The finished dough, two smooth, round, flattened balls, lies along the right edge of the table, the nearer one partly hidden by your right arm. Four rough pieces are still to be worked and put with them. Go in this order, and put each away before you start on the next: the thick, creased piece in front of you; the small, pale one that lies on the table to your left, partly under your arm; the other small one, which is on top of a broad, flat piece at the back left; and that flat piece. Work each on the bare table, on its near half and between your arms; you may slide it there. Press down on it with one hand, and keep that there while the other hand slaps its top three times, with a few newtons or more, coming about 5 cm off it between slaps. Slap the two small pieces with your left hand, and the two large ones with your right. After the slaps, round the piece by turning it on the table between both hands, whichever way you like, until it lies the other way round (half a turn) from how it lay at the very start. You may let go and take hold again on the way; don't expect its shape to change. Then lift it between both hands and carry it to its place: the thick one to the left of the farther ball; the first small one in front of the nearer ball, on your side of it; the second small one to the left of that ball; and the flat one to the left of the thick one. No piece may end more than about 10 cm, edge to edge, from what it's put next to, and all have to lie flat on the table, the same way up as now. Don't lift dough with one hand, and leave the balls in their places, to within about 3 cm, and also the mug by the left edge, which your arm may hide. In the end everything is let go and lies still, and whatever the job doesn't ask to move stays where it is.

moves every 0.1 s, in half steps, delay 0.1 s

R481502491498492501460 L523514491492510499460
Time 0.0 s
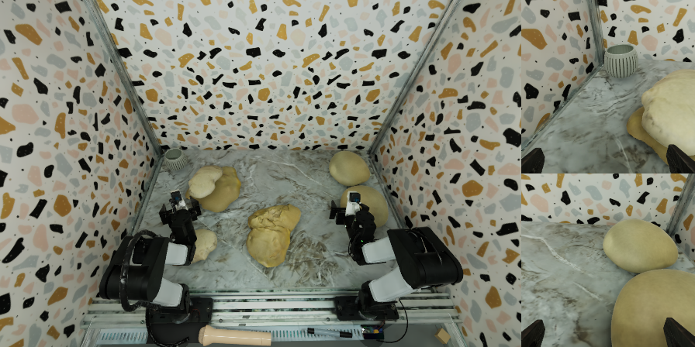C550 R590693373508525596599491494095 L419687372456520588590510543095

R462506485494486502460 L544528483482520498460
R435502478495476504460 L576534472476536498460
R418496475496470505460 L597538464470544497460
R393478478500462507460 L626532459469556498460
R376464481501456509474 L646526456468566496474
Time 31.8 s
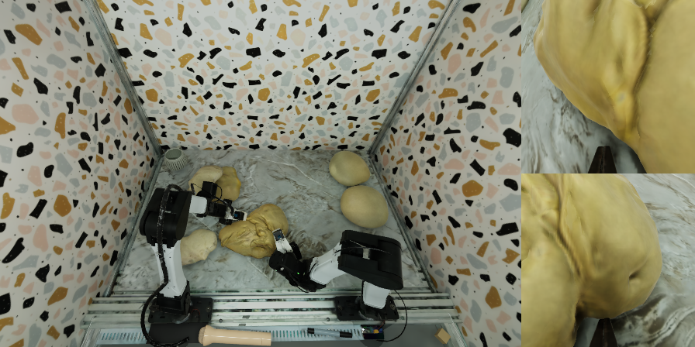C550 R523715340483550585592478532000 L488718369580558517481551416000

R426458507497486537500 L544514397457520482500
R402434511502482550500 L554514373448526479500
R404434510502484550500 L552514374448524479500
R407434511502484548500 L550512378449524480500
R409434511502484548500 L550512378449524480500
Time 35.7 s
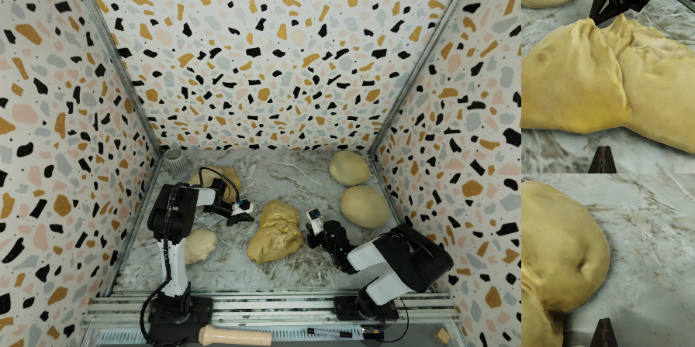C550 R552711357465554577589494545000 L498709358587547488484505401000

R493504483463456465500 L483488463494484522500
R494512482454448464500 L481492457495480524500
R493516480448444466500 L478492456493476525500
R492506481446438473500 L475494452493472525500
R490506480442432478500 L473494453495468524500
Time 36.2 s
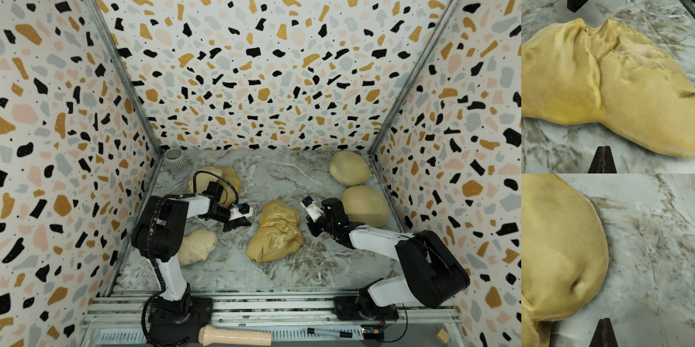C550 R552706363466573558576485563000 L495705351583555496494501400000

R490498480440428489500 L471498449495466524500
R487490485440426499500 L471502447495464521500
R486490491443430509500 L473506448497462520500
R484490492447434519500 L471510449497462517500
R484496492453446524500 L475516459501468512500
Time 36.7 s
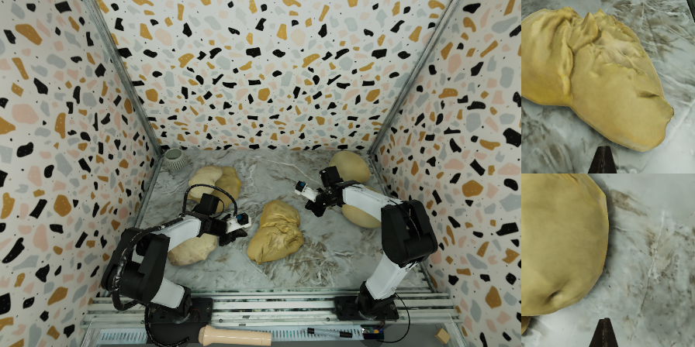C550 R551704375460589523549499587000 L492702338578562508511500401000

R485498496461456528500 L478520469504472509500
R482506488472468525500 L485536479500480510500
R479514485479478522500 L491548484497488510500
R480506475486486518500 L492540496497492507500
R479494478489492515500 L492528499499494506500
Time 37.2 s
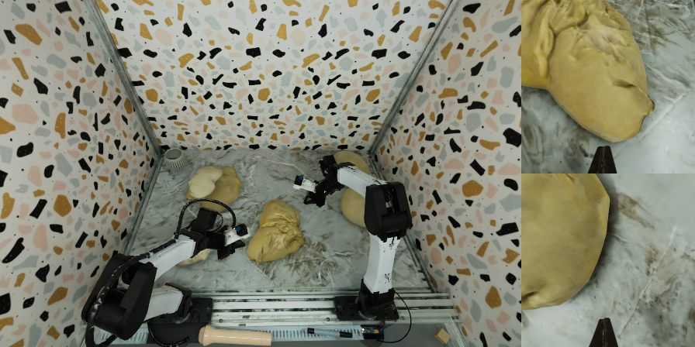C550 R551707381454589503531513594000 L490705331575565514520499402000

R480486480492494516500 L491516501502494506500
R480484480492494516500 L490512503502494506500
R483484480492496516500 L490514500502494506500
R482484481491496514500 L490514500502494506500
R483484480491496514500 L490514500502494506500
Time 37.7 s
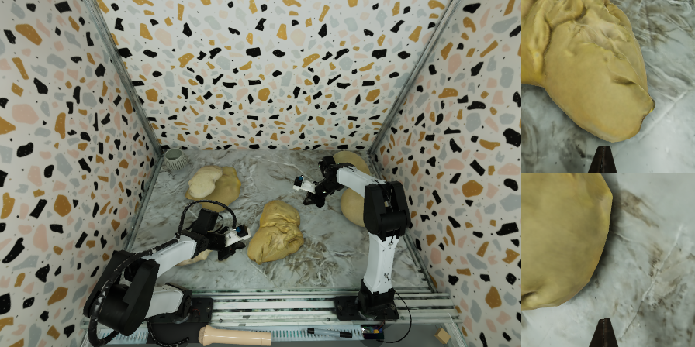C550 R551708381453588502531514594000 L490707331575565514520499402000

R484486482492496513500 L490514500502494506500
R488488487494496512500 L491510501501496504500
R490490493496498508500 L495504504
R492494496497498507500 L498500504
R497498500
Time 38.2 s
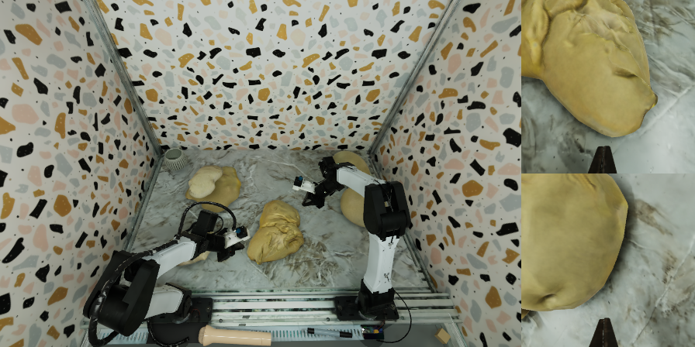C550 R549706379449586498528519594000 L489708331573566516522499402000

hold
hold
hold
hold
R501504502
R503504500
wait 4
R497504510507502507500 L507500500506510491540
R491506519516500516500 L514500502510518480540
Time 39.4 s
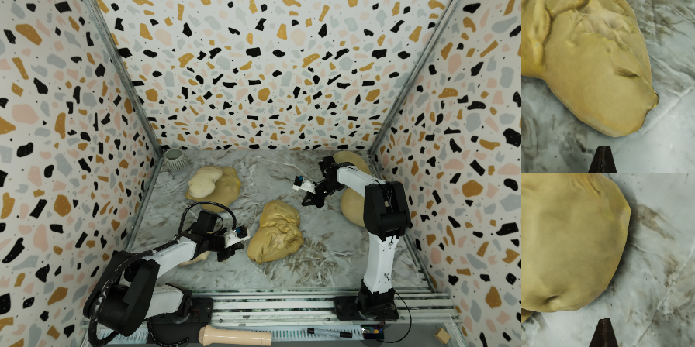C550 R548706379447585497527520594000 L489708331573567516522499402000

R491526514514500519500 L516508501511522477540
R490540507510500520500 L512516503509520479540
R491542504507500517500 L511516502509518481540
R491544501507498513500 L511518502509516481521
R493544497504498509500 L507518500505514486500
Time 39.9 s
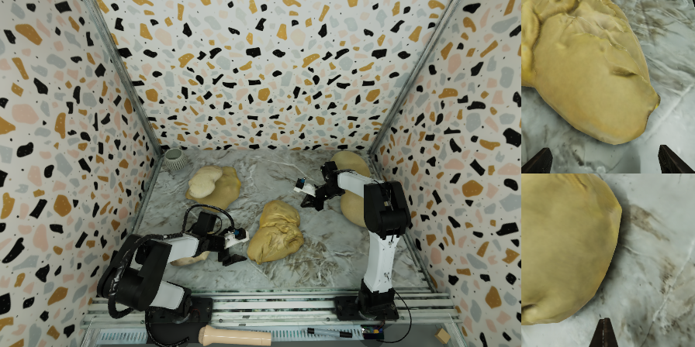C550 R548712380440580502527517595000 L491712331580559511514500401084

R495544494500498507500 L505520496502510489500
R497538490 L503514500503506493500
R498534487495500504500 L501512504502500496500
R488532474493496497500 L516512508502496499500
R480532462489492495500 L533514511500492503500
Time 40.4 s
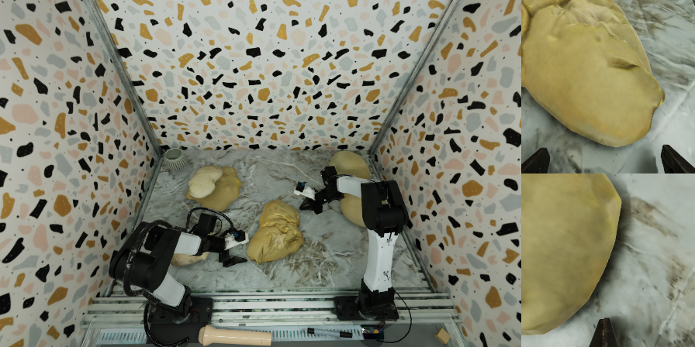C550 R547717380436577503526518595000 L491716332582557510511501401086

R481534457489492491500 L535526504496494505500
R480534452487490489500 L529534496495496506500
R483532448486492491500 L514532502495496506500
R484528447484492492500 L507524507497496507500
R481526432476492495500 L504512522503494508500
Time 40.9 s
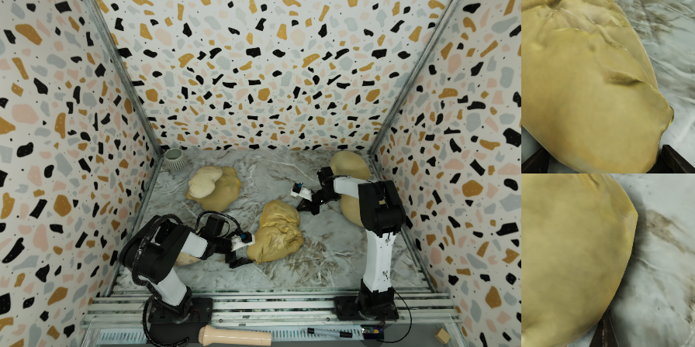C550 R543717379435576500522518596000 L497718332582557510511501401086

R474524415469490498500 L505504538510492507500
R462518392458486503500 L511480563524490502500
R450512366447484509500 L520456589539490496500
R451512367447484509500 L519458588538490497500
R452512369447484509500 L518458586538490497500
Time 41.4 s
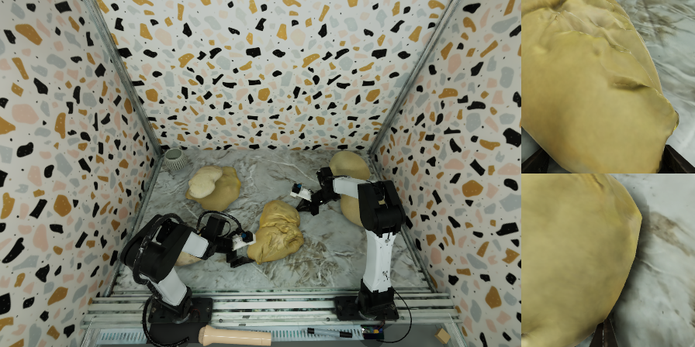C550 R543717378435576500521519596000 L497718332581557511512501401087

R452512369447484509500 L519458585538490497500
R452512369447484509500 L519458585536490496500
R452512369447484509500 L519458585538490497500
R452512369447484509500 L519458585538490497500
R452512369447484509500 L519458585536490496500
R452512369447484509500 L519458585536490496500
R442496374449482515508 L531428594548494488495
R431482377449478522500 L540400604558498478495
R424458387457478529500 L547378606565502470495
R416436398463478537500 L552358610573504465495
R410416400467478543500 L553350607572506463495
R407394402470478547500 L555340603571508461495
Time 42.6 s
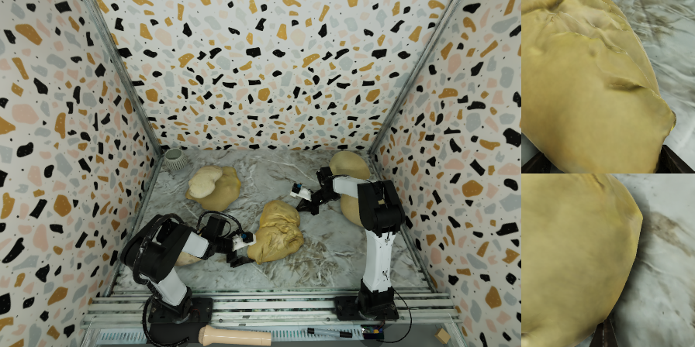C550 R543717378435576499521519596000 L498718332582557510511501401082

R407380399468478548500 L553328600569508462495
R409366398467478546500 L552320596565508463495
R409350398470478547500 L551306594565508463495
R408334403473478549500 L552298596566508462495
R407336409478478548500 L553296597571508461495
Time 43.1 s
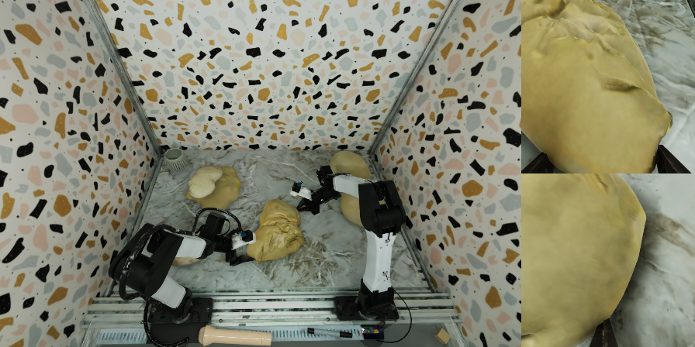C550 R543713377435576497520522595000 L497712331582557510510502401077

R407344412479478550500 L554298599574508459508
R407364409476478549500 L553316597572508460500
R408380406476478549500 L552330596571508461500
R408388403475478548500 L553336595571508461500
R408388403475478548500 L553338595571508461500
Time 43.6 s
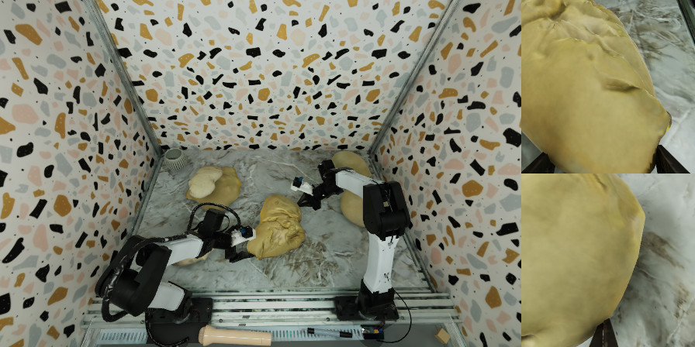C550 R543707378435576498520520596000 L498706332582556511511503401076

R408388403475478548500 L552338596571508461500
R408388403475478548500 L552338596571508461500
R408388403475478548500 L552338596571508461500
R408388403475478548500 L552338596571508461500
R415398413473480549500 L557346609570508464500
R421408421471482548500 L561354622569508465500
R427408439475484548500 L569354640570508467500
R430408454480484547500 L572354655571506469500
R433414469484484546500 L579352667569506470500
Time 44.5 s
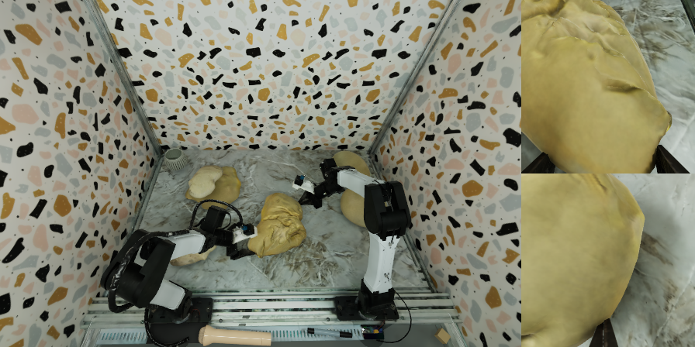C550 R545705381435576501522518596000 L499707335582557510510503401076

R434420476486484545500 L582354675568506471500
R436424490489484543500 L590356686565506473500
R436426500492482543500 L594356696563506474500
R435426515495482541500 L601354706563508474500
R435428522496480540500 L607352709565510473500
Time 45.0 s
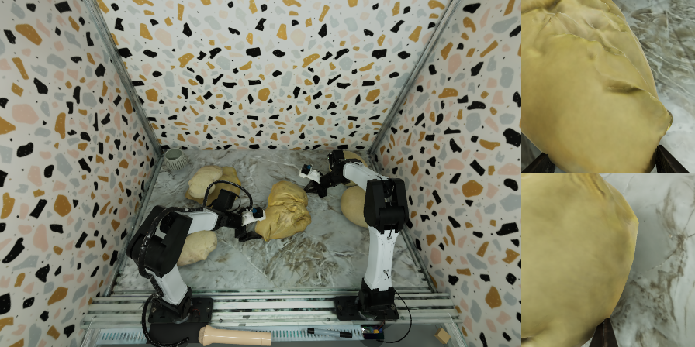C550 R553703397434574513529508595000 L506707352580560508507503400076

R430426523501478536500 L603350704562514470500
R425426519506476535500 L597352696560520467500
R417426508506474533500 L592352683556522465500
R408424502506470533500 L590352672555524463500
R396424499506468533500 L589346658552524460500
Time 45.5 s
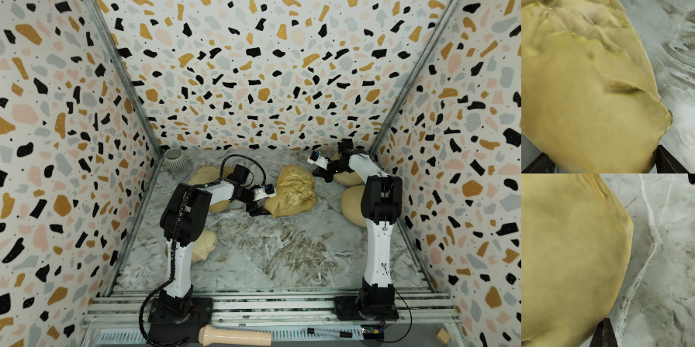C550 R565702420439573530535491593000 L515707377577564504502504400076

R390426495506466533500 L592342648553524457500
R384426483502464533500 L592340631553524454500
R376428476500462534500 L591338617552524453500
R365428464497462534500 L587336600551522451500
R358426457496460535500 L586336588551522451500
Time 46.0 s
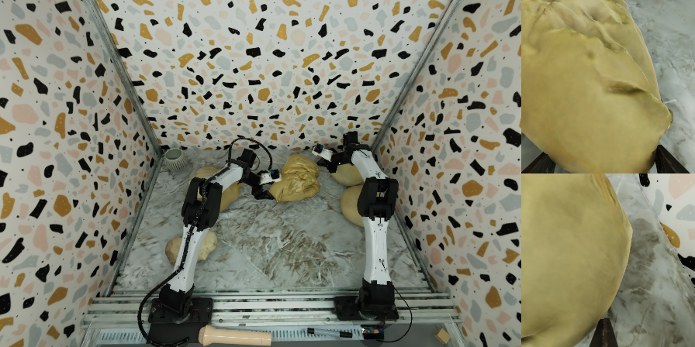C550 R573701435444571543537476590000 L520708396575566500496505400076

R352424449494458536500 L584334575550520449500
R345422446495458538500 L582332569551520448500
R342422441495456538500 L580330560553520447500
R341420440496456540500 L581330558555520446500
R336418443501456539500 L581344558556518445500
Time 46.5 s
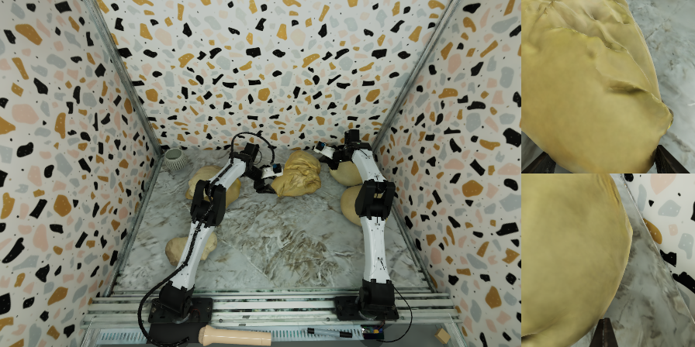C550 R576701440447571546538471588000 L522708402575567498494505400076

R335418442504454539500 L581360555558518443500
R333436440502454540500 L582372552558518443500
R332444441502454540500 L583384554558518443500
R341458444500458537500 L579396551556518447500
R349462451500460534500 L576402554553516450500
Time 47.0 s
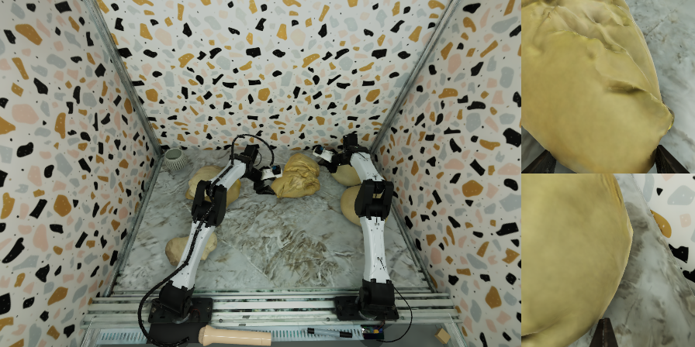C550 R576708440447571546538472588000 L522713403575567498494504400076

R368480454497466530500 L565428552544512458500
R388502458492472523500 L551454547534506468500
R414516463489480515500 L532482531519502482500
R443536472487488507500 L514512517505498494500
R477512492502496496500 L500508510500496497500
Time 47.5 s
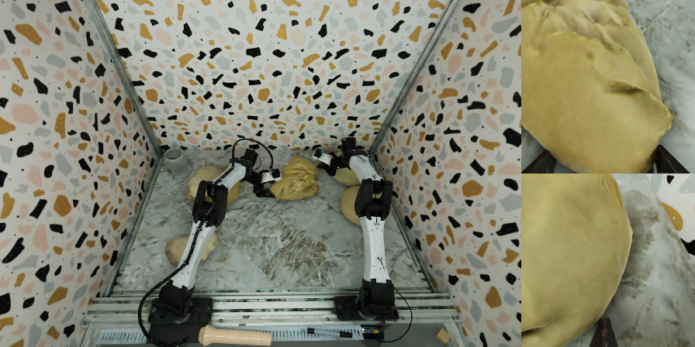C550 R576712440447572545538472588000 L521718403575566498494504400076

R511486515516506488500 L482504503494492502500
R514492512510506490500 L478494504496492501500
R516492508503506490500 L478480504500494500500
R515462514510506493500 L478464501500494500500
R516438518518506494500 L474452499498494501500
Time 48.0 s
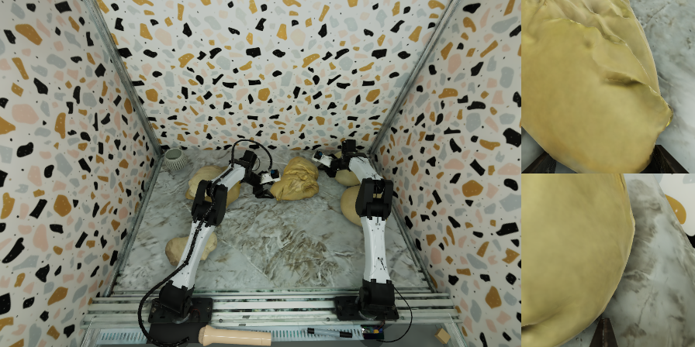C550 R577715439449572547538470588000 L521719403575566497496501400075

R512432516515504494500 L481436504502496499500
R511420515514504495500 L487426509504496499500
R508424519514504495500 L495442504
R504440519513504498500 L501460502502500499500
R504448516512502496500 L501468502
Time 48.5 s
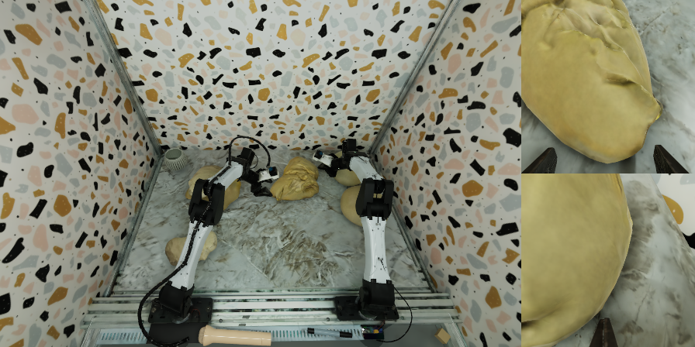C550 R577714440449572547538470587000 L518714403575566499497501400075

R504452516512504496500 L500472500
R504450516512504496500 L501474502
R504452516512504496500 L500476500
R503452515512502496500 L500476500
R504452516512502496500 L500476500
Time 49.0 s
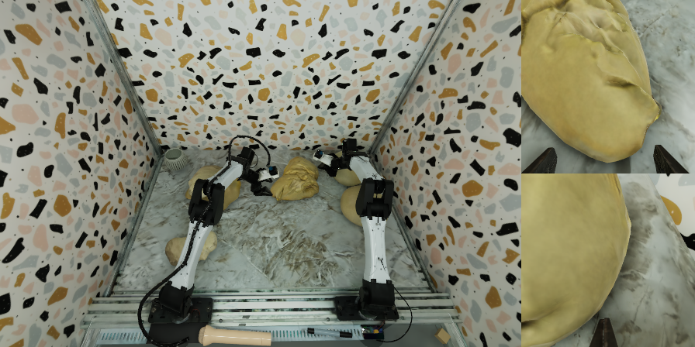C550 R577714440449572547538470587000 L518714403575566498497501400075

R503454515510502497500 L501476502
R503454515510502497500 L501478502
R503460510509502499500 L501482502
R502474506506502498500 L501486502
R501490504 L501490502
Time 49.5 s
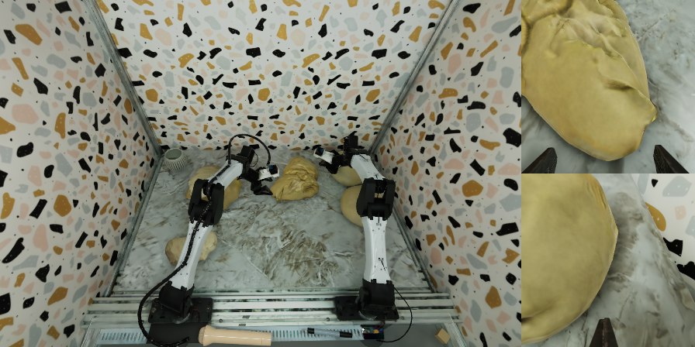C550 R578708441450571550538466586000 L518712403575566498497501400075

R500508500 L501494502
R499518498
R498516497
R498516497
R498516497
R499516496
R499516496
R499516496
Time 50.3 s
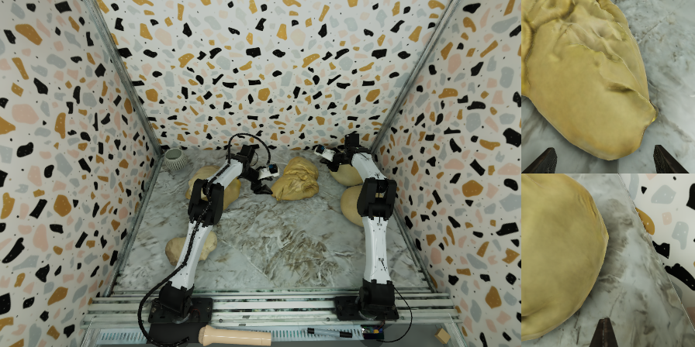C550 R578706442451570552539464585000 L518711403575566499497501400075

R499514496
R499512498
R500510497
R499510498
R499510498
R499508498
R502508499
R503490500501504502490 L485490496496494501490
R504472502506508501500 L470480492492488503490
R482450486506514501500 L446472483489478508460
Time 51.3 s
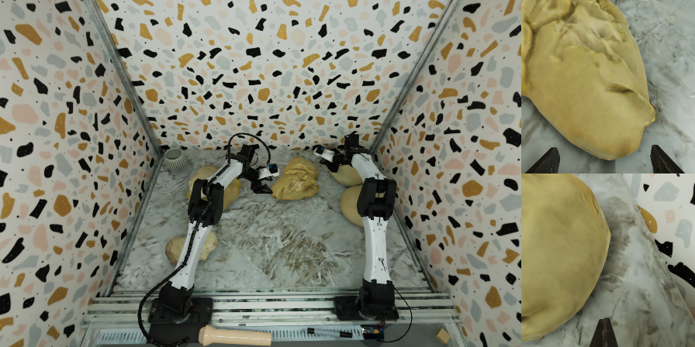C550 R578708441451570552540465585000 L518710402575566499498501400068

R464412474508516501500 L424472481488470511460
R434368454513518501500 L399490462480458517460
R406344445518518502500 L382506449472450520472
R369354422516512506500 L372522432466446525483
R366382417515512507500 L370526429462444525500
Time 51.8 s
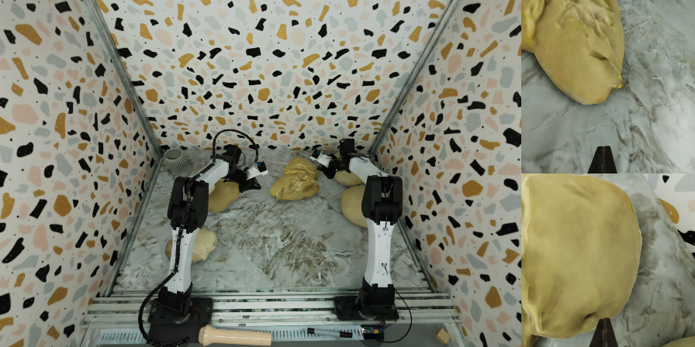C550 R570703428457574551548471583000 L502702393571571505518489402000

R380418416510514507500 L367528418460442526500
R392442415507516507500 L367530408455440527500
R393452417509516509500 L367530404454438526500
R390452419513514511500 L369530404454436526500
R381450421515510514500 L370532402453434524500
